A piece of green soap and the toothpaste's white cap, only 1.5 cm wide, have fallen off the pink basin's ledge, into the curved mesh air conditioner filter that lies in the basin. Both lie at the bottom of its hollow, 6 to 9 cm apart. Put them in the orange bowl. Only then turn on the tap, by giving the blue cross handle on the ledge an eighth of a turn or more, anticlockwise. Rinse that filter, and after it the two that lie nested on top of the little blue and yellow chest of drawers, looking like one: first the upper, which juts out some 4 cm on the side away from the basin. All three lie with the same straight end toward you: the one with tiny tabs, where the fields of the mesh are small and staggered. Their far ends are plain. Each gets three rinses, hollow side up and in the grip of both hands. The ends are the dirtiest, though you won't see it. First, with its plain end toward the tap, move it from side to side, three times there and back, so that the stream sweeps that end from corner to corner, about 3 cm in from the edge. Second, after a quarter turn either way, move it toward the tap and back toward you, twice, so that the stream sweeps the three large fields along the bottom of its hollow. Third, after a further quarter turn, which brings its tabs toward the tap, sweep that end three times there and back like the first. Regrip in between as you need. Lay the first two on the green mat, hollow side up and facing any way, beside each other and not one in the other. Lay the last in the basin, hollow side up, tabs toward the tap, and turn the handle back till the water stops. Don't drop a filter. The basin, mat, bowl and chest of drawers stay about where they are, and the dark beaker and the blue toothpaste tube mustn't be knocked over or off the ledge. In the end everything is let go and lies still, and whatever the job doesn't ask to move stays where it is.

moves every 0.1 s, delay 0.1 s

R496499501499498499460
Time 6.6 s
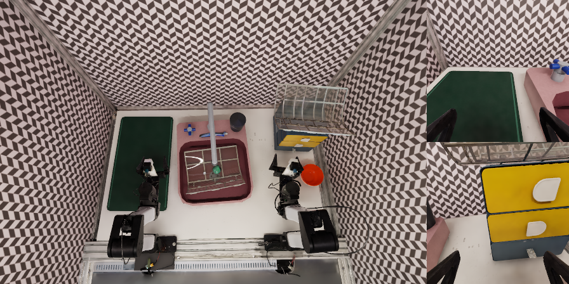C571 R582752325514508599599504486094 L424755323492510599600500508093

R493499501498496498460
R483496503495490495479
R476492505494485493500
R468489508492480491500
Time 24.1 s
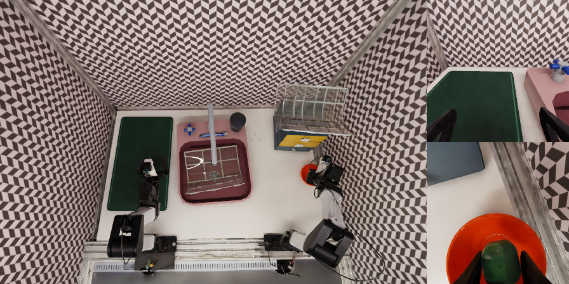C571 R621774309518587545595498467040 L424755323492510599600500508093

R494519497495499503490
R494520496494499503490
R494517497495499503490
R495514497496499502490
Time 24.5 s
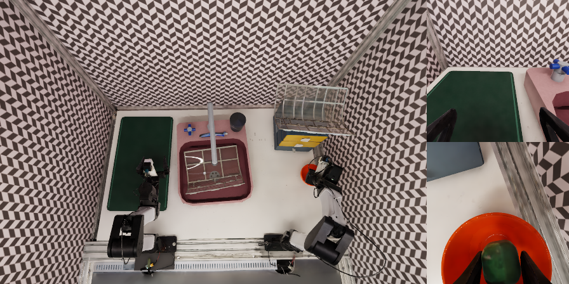C571 R621776309517589543595498467040 L424755323492510599600500508093

R495512498497499502490
R495510498497499502514
R495511497497499502510
R495511497497499502507
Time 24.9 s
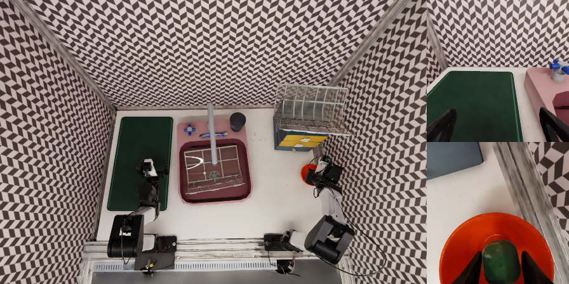C571 R621777309516589543594498467047 L424755323492510599600500508093

R495510497497499502500
R496508497497499501500
R497505497
R498503497
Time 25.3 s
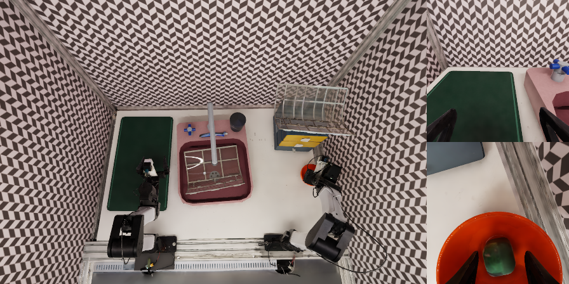C571 R620779309515590541595499468050 L424755323492510599600500508093

R498502497
R498502497
R499502497
R499502497
R499502497
R499502497
R499502497
R499501498
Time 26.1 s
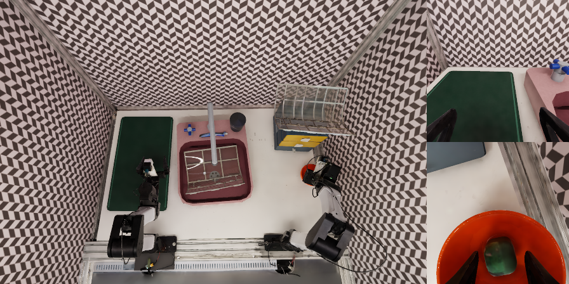C571 R620779308515590541595499468050 L424755323492510599600500508093

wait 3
R501494501502500499500
R501488502504500498500
R502471504509500496500
R503456506513500493500
R501443503515499493500
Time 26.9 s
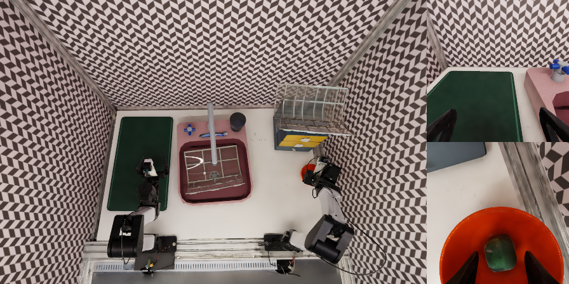C571 R619776308516589543595498468050 L424755323492510599600500508093

R499439498513499494500
R486451494508494497479
R475461494505489498479
R463475499503482500489
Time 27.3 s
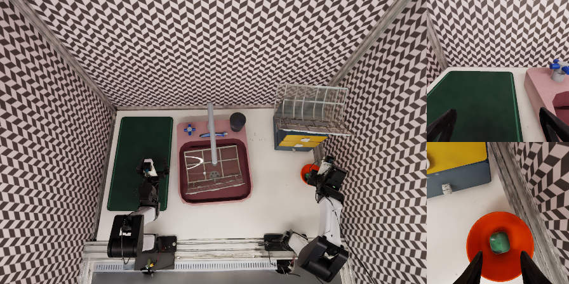C571 R618761307521582553595496469035 L424755323492510599600500508093

R455484503503477500500
R465490504503481501500
R464493504504480501500
R461496503503478501500
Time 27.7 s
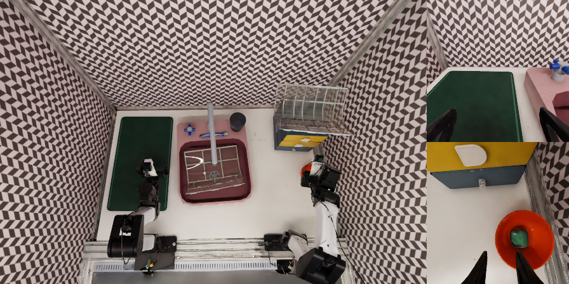C571 R606757307510582556599496487030 L424755323492510599600500508093

R465496503503481501500
R462495504504479501500
R460495504504479501500
R464495504504481501500
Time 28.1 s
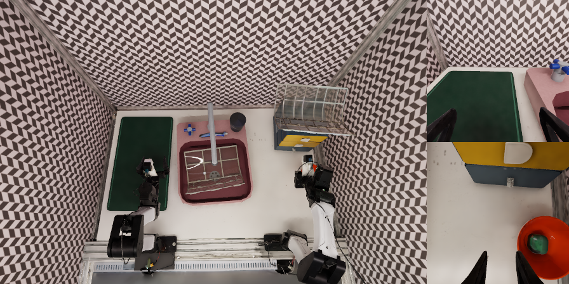C571 R595758308499582557600497506030 L424755323492510599600500508093

R462494504504480501500
R461494504504478501500
R466495504504481501500
R463495505504480502500
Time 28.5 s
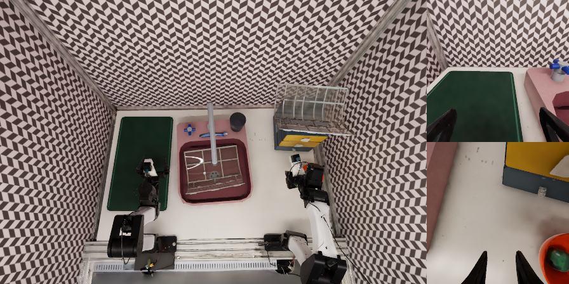C571 R583758309487581556597498526030 L424755323492510599600500508093

R461496506503478502500
R467496506503481502500
R464494509503480503500
R461490512505478503500
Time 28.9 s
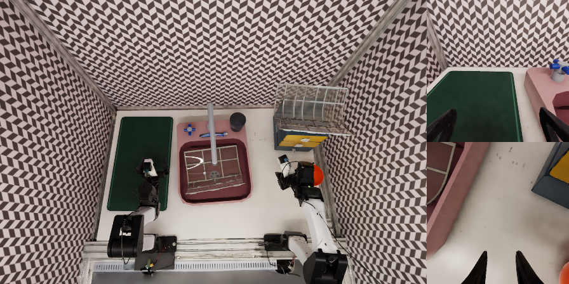C571 R572760308476582552590499544030 L424755323492510599600500508093

R467488512505481503500
R464487512506480503500
R461486512506478503500
R466487512506481503500
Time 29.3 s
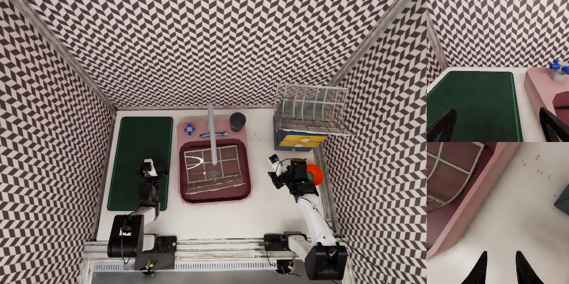C571 R562761310466582546580501559030 L424755323492510599600500508093

R462487511505479504500
R460488511505478504500
R466488511505482504500
R462489509504479504500
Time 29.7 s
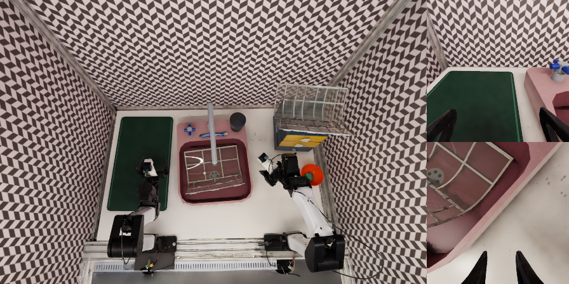C571 R551761312456581538567501574030 L424755323492510599600500508093

R460489508504477504500
R466488509504481504500
R462490505504479504500
R460491502503478504500
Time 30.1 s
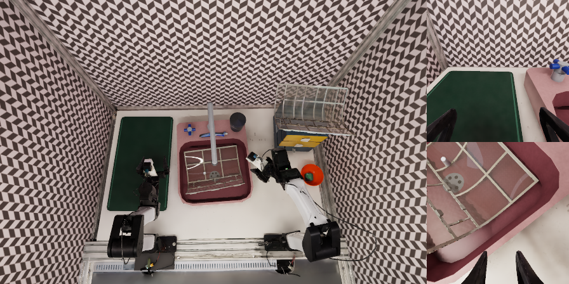C571 R541761314449581530552501585030 L424755323492510599600500508093

R465491503503481504500
R460491501503480505500
R459492498504479505500
R462492499504481505500
